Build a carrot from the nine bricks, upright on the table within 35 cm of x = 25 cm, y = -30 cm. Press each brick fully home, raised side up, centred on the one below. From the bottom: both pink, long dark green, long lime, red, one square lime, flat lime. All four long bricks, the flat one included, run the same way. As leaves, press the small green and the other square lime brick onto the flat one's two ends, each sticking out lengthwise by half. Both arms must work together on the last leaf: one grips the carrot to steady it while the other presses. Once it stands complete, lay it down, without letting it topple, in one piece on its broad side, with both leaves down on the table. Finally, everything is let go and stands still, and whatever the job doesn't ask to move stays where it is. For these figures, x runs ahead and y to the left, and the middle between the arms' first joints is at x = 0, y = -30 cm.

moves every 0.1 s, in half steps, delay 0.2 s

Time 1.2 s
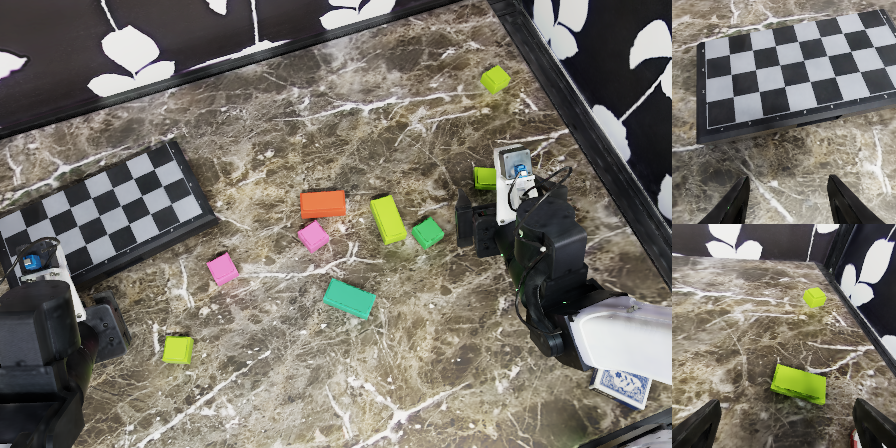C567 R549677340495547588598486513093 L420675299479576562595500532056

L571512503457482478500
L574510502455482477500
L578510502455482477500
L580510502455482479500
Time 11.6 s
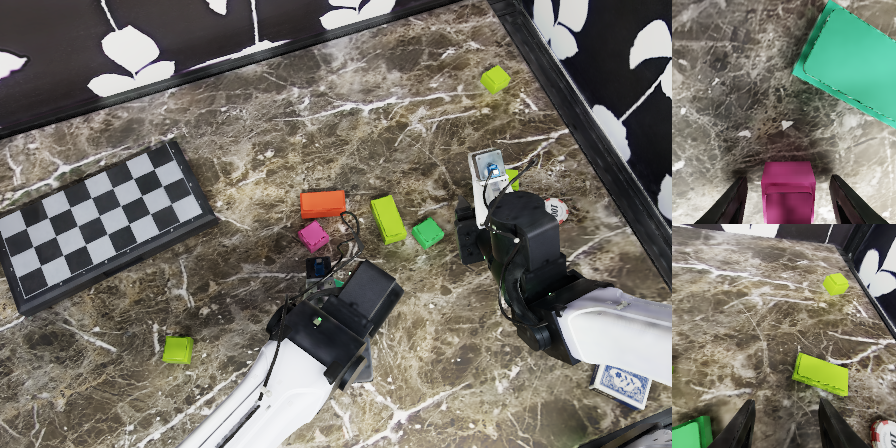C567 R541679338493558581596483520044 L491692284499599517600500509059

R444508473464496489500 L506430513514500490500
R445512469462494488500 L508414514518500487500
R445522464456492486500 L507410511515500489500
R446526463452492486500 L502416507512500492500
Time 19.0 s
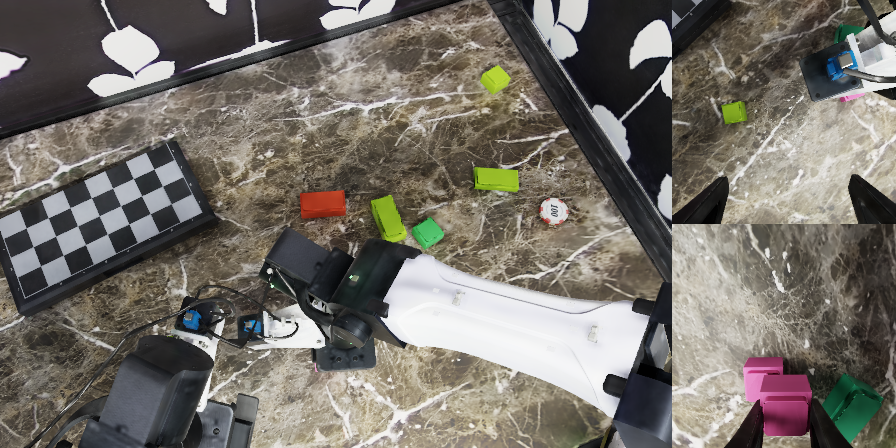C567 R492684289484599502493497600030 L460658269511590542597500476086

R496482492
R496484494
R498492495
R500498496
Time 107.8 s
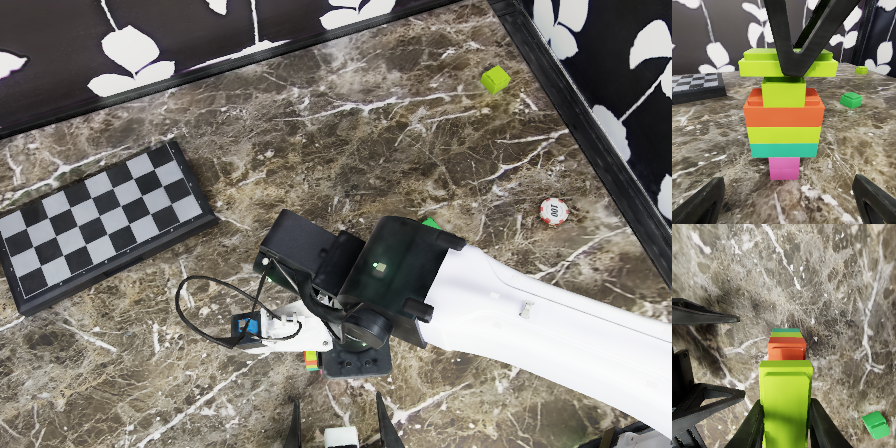C567 R495663283485599500492499600030 L495679270493510599600499507092

R494502504
R494502504
R495502502
R495502502
R495502502
R497502503
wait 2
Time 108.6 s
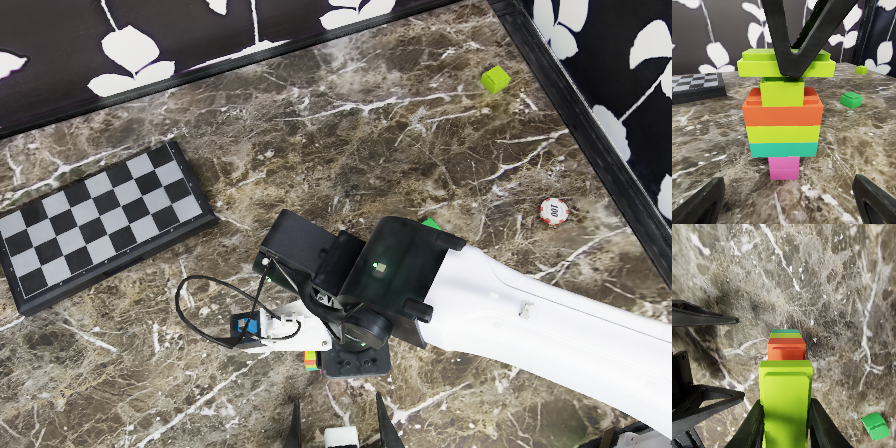C567 R494663284484599500492499600030 L495680270493510599600499507092

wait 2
R502506501500502496490
R504512501
R506520500
R507526498498500493490
R510528497499500491490
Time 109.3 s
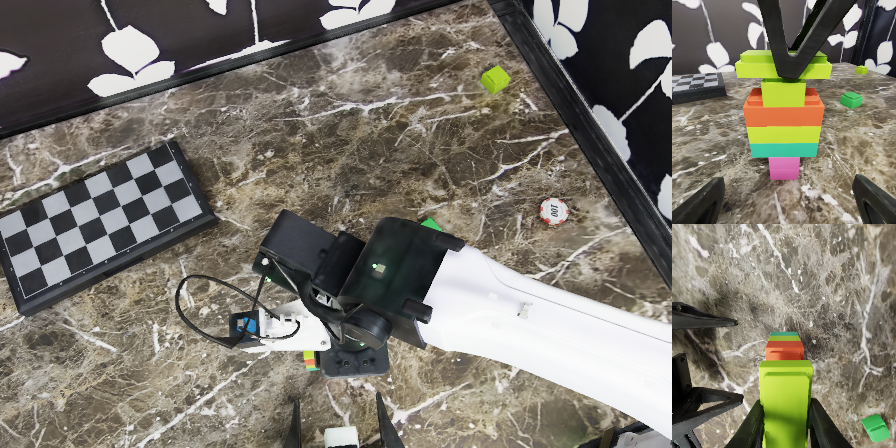C567 R494664284484599500493499600030 L495680270493510599600499507092

R511528498497500490490
R511528498497500490490
R511528498497500490490
R511528498497500490490
R511528498497500490490
R511528498497500490490
R511528498497500490490
R511528498497500490490
R511528498497500490490
R511528498497500490490
R511528498497500490490
R511528498497500490490
R511528498497500490490
R511528498497500490490
R511528498497500490490
R511528498497500490490
R507512498498500493490
R503496499499500497490
R502496501501500498530
R502496501501500498530
R502496501501500498526
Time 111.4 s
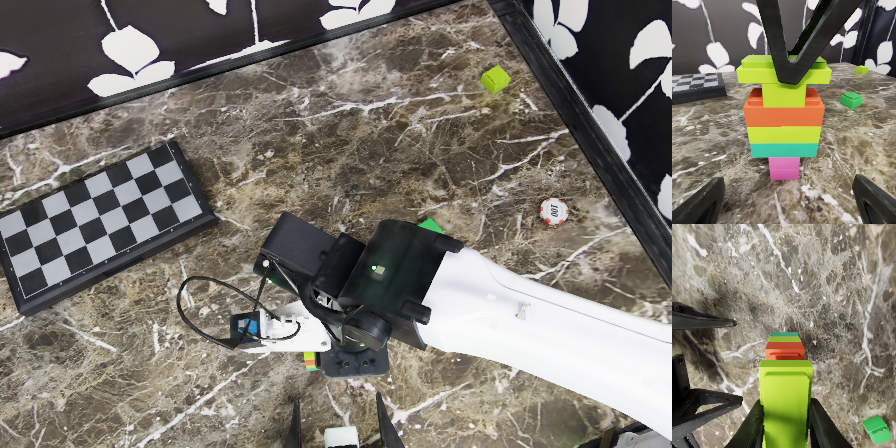C567 R494664284484599500493499600033 L495680270493510599600499507092

R502494501
R500486500502500501500
R500478500503500503500
R499464502505500508500
R499450502508500514500
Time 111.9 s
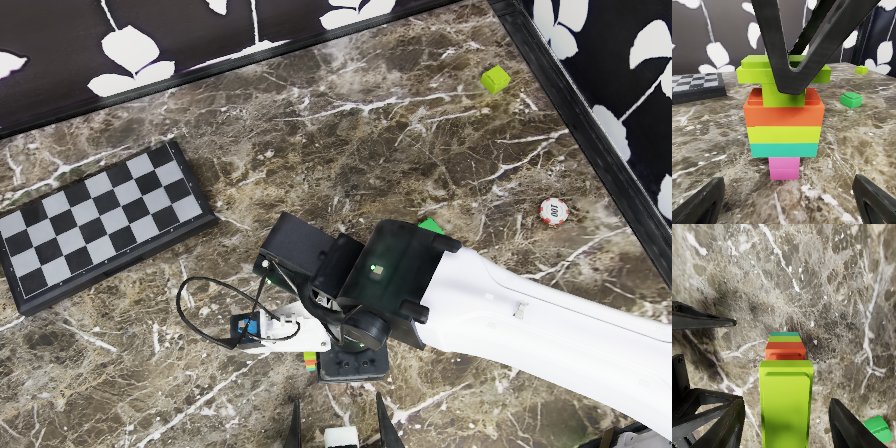C567 R494664284485599500493499600059 L495680270493510599600499507092

R502432501510500519500
R504418500513500522500
R506422502510500519500
R504430506508502514500
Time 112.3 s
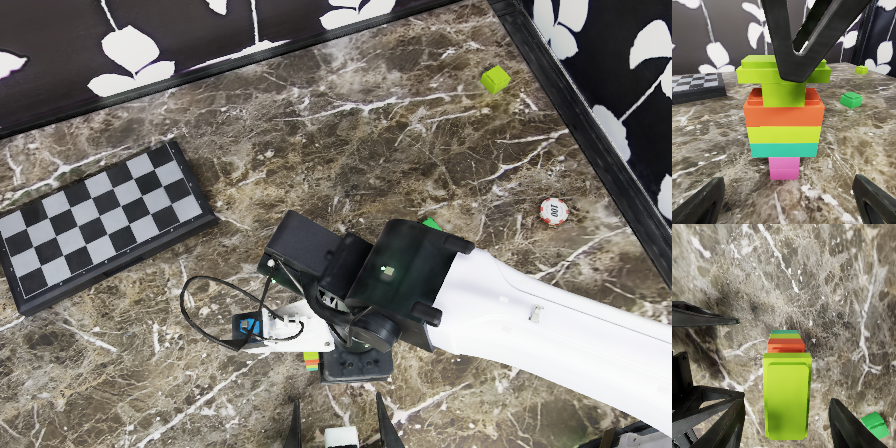C567 R494660283480598502493496600059 L495680270493510599600499507092

R514450537507508511496
R527464566507512509500
R549482604509522510500
R558490624510524512500
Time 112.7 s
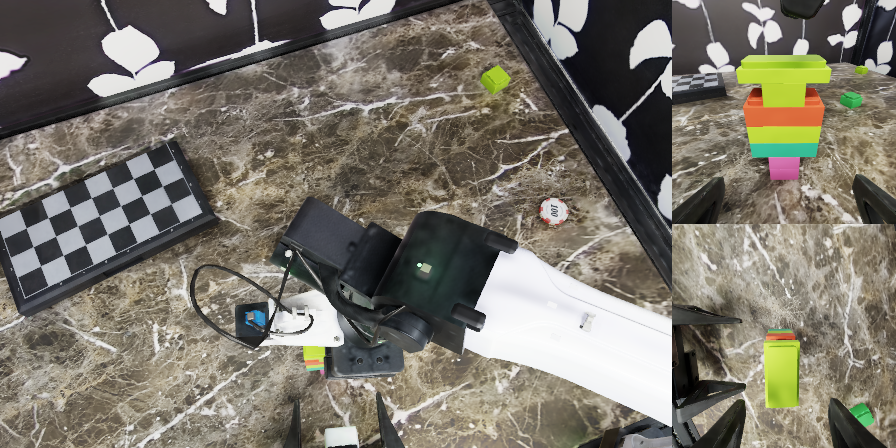C567 R496654287477597505497494600056 L495680270493510599600499507092

R565500633512526513500
R567510636510526512500
R565516635511528511500
R561522640511528511500
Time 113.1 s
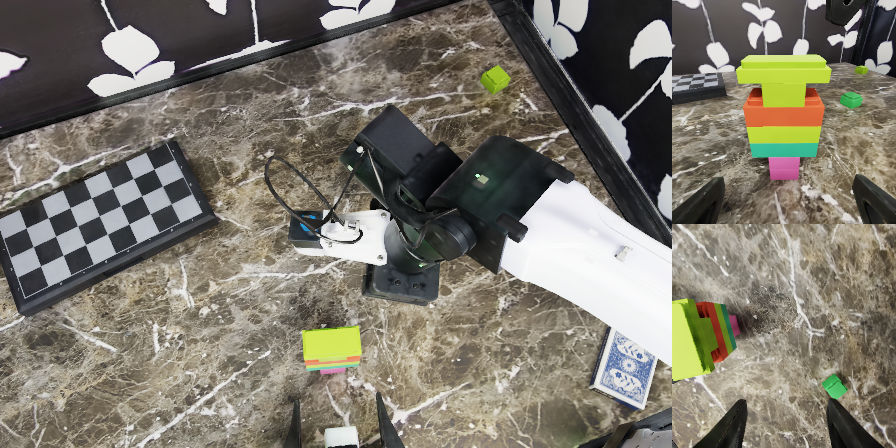C567 R509655309476596513518491598056 L495680270493510599600499507092

R560524642511530511500
R560516647514532514500
R559506650517532517500
R558502654519532518500
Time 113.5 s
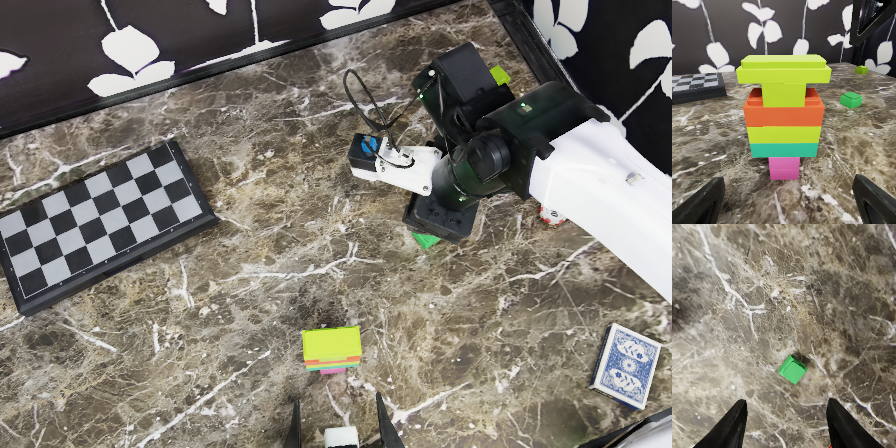C567 R523663330479596517538492592056 L495680270493510599600499507092

R560502655517534517500
R562506654515534516500
R563506650515536518500
R567506647513536518500
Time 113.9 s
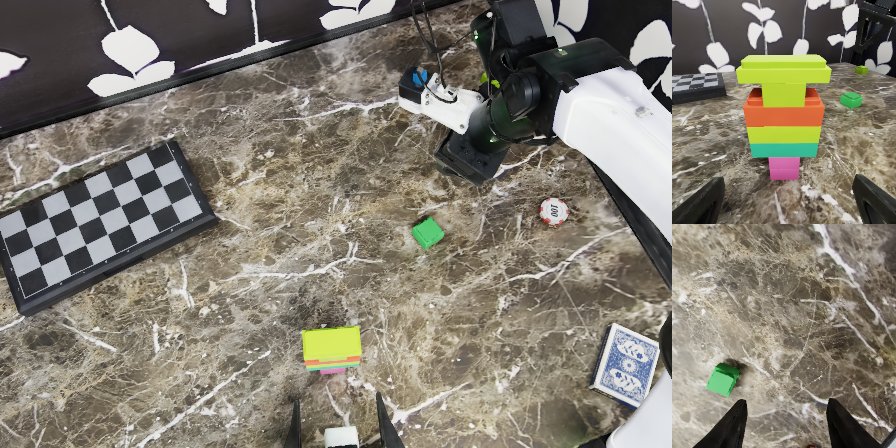C567 R536668352479594526557491582056 L495680270493510599600499507092

R567506645513536518500
R567508645511536517500
R565512635511532517500
R562514626509530516500
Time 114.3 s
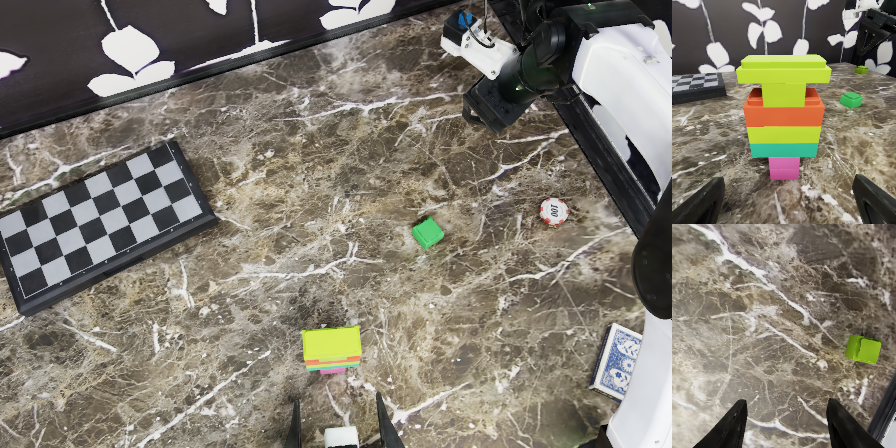C567 R549672375479592533573492568056 L495680270493510599600499507092

R549518597508522514500
R536518580507516511500
R516522542504508508500
R504522523502504505500
